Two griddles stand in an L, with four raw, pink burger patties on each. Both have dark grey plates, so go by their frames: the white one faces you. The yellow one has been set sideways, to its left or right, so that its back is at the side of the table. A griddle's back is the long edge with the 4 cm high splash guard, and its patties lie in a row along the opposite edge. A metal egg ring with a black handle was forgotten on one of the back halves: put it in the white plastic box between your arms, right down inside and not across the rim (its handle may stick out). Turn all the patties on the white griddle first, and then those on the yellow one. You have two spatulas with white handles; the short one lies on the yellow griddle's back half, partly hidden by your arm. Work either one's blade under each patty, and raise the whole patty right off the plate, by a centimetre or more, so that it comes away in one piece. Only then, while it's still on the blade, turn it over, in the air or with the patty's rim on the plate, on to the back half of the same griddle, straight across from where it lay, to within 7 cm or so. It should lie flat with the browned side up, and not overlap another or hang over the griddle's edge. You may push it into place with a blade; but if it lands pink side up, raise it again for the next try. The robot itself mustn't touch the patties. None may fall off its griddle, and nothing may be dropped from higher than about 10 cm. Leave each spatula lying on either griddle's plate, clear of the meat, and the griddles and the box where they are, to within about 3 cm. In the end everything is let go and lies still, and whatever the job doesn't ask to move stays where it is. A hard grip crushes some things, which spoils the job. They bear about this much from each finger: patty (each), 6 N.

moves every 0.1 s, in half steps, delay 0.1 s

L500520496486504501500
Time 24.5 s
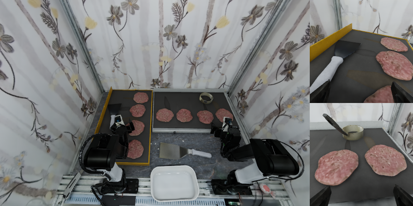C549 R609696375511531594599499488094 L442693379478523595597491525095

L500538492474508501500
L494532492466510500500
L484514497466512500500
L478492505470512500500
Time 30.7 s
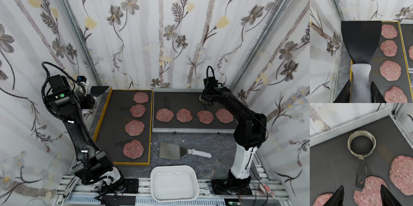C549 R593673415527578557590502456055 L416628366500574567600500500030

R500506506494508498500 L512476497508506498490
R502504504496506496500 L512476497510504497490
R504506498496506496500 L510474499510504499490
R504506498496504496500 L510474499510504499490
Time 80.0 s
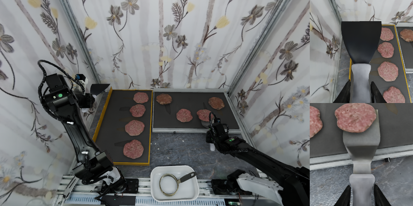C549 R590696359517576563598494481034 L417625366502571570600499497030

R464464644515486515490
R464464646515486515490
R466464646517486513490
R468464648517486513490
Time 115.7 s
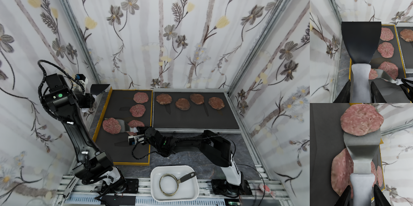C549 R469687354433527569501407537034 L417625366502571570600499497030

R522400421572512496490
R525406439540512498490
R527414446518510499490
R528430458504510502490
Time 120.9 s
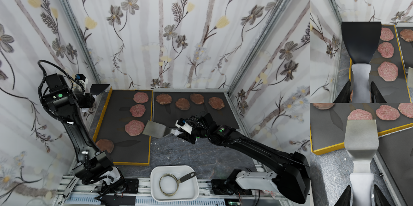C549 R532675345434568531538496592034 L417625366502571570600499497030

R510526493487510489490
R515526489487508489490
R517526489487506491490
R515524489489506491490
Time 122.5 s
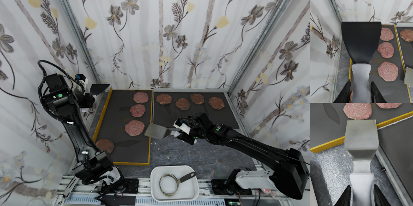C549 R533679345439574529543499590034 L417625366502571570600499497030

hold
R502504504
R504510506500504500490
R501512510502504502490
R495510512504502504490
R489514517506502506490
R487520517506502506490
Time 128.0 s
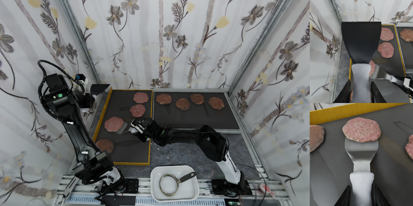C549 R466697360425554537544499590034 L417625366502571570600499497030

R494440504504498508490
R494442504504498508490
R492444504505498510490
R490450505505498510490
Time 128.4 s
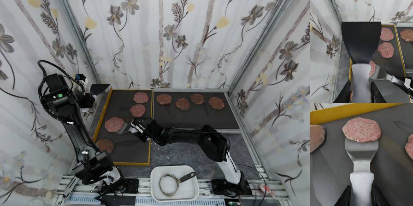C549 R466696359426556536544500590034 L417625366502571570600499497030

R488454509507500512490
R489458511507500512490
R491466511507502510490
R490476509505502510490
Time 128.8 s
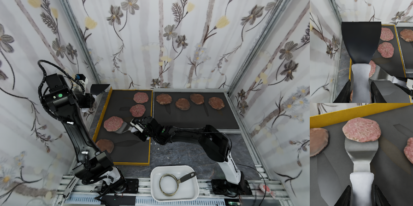C549 R466692359424555536543500590034 L417625366502571570600499497030

R494486508504502508490
R496492506504502506490
R498496504
hold
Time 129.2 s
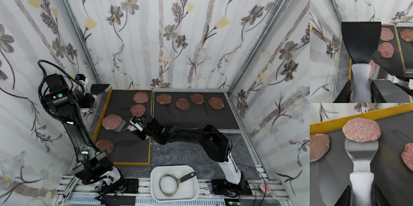C549 R464689360422551537543500590034 L417625366502571570600499497030

R502506502
R504508502
R504510500
R504510500
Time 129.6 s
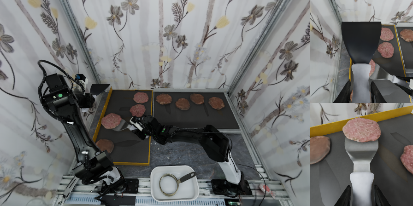C549 R464689360422550537543500590034 L417625366502571570600499497030

R504510500
R504510500
R504510500
R513512515500494494490
R522514531500490492490
R537514564501488488490
R547514586501486486490
R545512596501484486490
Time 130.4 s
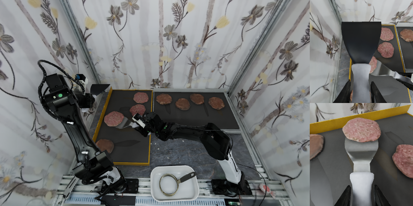C549 R470688370423552538543497590034 L417625366502571570600499497030

R541518596501482488490
R537538588499480486490
R534560578495478480490
R533566584501480480490
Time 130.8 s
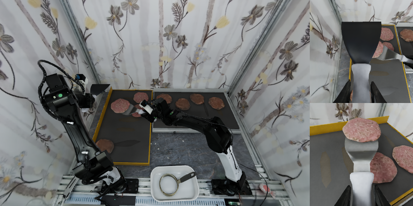C549 R479681391423548541542491590034 L417625366502571570600499497030

R531560594509484481490
R513562557519490485490
R495566520527494487490
R481572479527494485490
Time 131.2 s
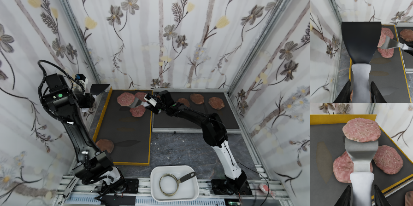C549 R486684407426547547542478588034 L417625366502571570600499497030

R467574454525492483490
R467544454531494480490
R474504467541498484490
R482464469571504476490
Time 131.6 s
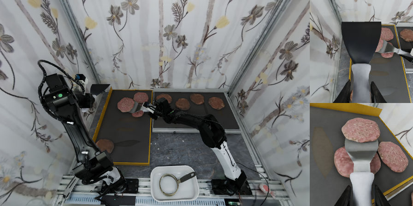C549 R482693400428547552537463585034 L417625366502571570600499497030

R486440459594510469490
R481424437610512462490
R474412419620512460490
R469414402618510456490
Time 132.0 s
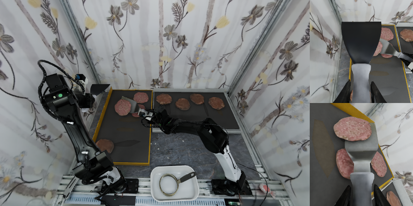C549 R479686391436529572529423557034 L417625366502571570600499497030

R470420391612510452490
R475436403586508457490
R477448415562506463490
R482452433533504474490
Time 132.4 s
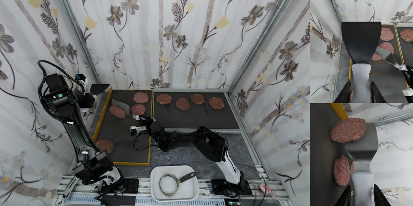C549 R472678374438507578512402518034 L417625366502571570600499497030

R487460441511504481490
R491478452499504486490
R488502457495502486490
R502528472483496481490
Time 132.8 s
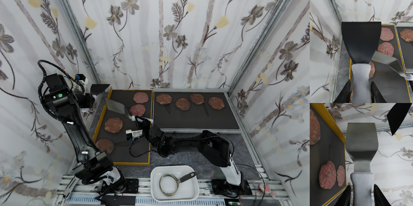C549 R470663364438497579513401506034 L417625366502571570600499497030

R517544481471492478490
R572540492451488483490
R616532500435484489490
R651524508428484494490
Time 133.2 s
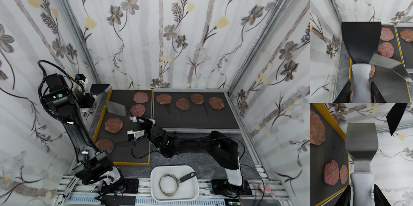C549 R479661362435510575510403521034 L417625366502571570600499497030

R657522512424484498490
R648534500422480498490
R640554488418476498490
R633574485416472497490
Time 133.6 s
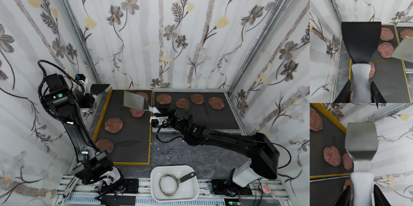C549 R505648369433518572519411541034 L417625366502571570600499497030

R631584483416470499490
R627596483418470500490
R623602477420470502490
R619612474420468504490
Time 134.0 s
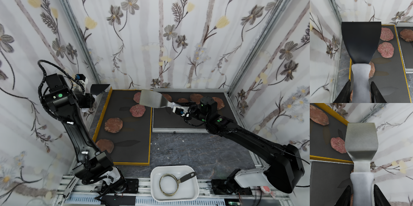C549 R535648375428532561523427565034 L417625366502571570600499497030

R617616472420468506490
R617624472420470508490
R615628474421470512490
R607630478423472516490
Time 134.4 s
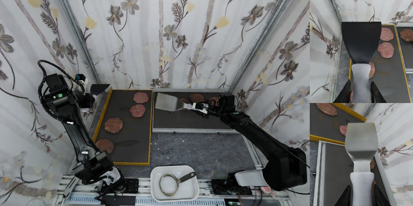C549 R560659380425544550523447581034 L417625366502571570600499497030

R603626474425474520490
R586612469427476522490
R574598464431478526490
R562586463433480530490
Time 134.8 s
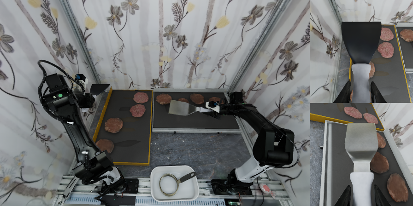C549 R582675386425554538522466592034 L417625366502571570600499497030

R558580463436482533490
R544570466440486533490
R532560466444490535490
R510544463450494535490
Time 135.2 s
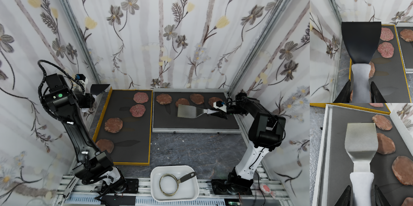C549 R596685391424558530519476595034 L417625366502571570600499497030

R498534468456498532490
R484522463458498532490
R474514457460498532490
R469512454460498532490
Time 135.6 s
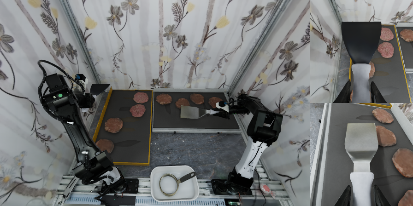C549 R602689394423558527518479596034 L417625366502571570600499497030

R467514450458500532490
R467514452458500532490
R467514454458502532490
R470510456460502530490
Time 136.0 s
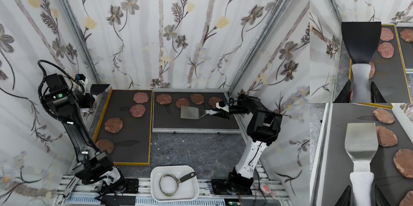C549 R601690393421557525517482597034 L417625366502571570600499497030

R472500457465502526490
R476490461471502522490
R480486465475500517490
R484490467479500513490
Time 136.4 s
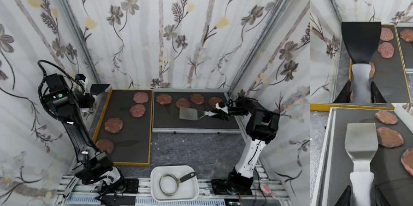C549 R599691391417552522519490598034 L417625366502571570600499497030

R489494473480500507490
R493498478484500505490
R495500482488500503490
R497500488492500500490
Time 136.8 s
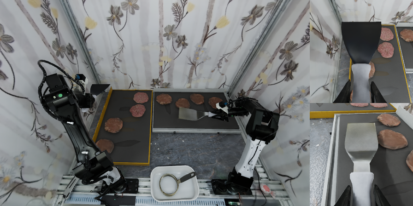C549 R598690388415550518519497598034 L417625366502571570600499497030

R498502492
R500502496
hold
hold
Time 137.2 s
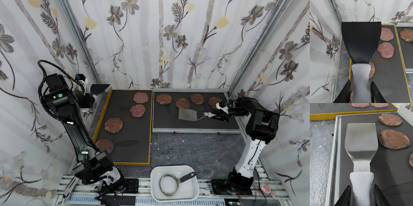C549 R598690388415550518519498598034 L417625366502571570600499497030

hold
hold
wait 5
R502514504504500498490
R505528510506500498490
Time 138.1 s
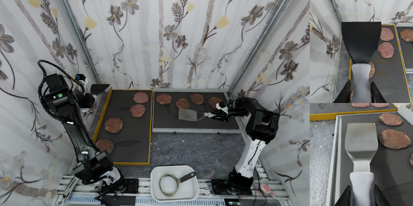C549 R597690387415550517519499598034 L417625366502571570600499497030

R505544510
R505556510504500498490
R504556506
R502552504498500500490
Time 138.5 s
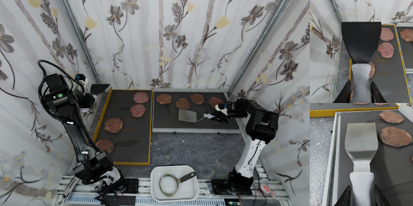C549 R597696387415550518519498598034 L417625366502571570600499497030

R502538504498500500490
R502528504
R502522502498500500529
R502520502498500500529
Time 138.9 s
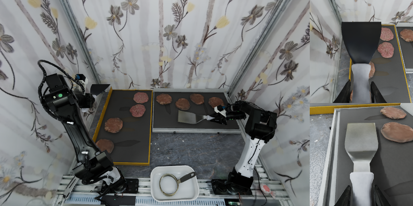C549 R597699387415550518519498598036 L417625366502571570600499497030

R502518502498500500525
R502518502
R502518502
R502518502
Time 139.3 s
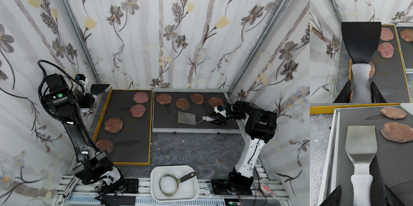C549 R597699387415550518519498598062 L417625366502571570600499497030

R500502494492500502500
R497482486488500503500
R503444482488498503500 L497502516504486504490
R509412481490498503500 L494506532510472505490
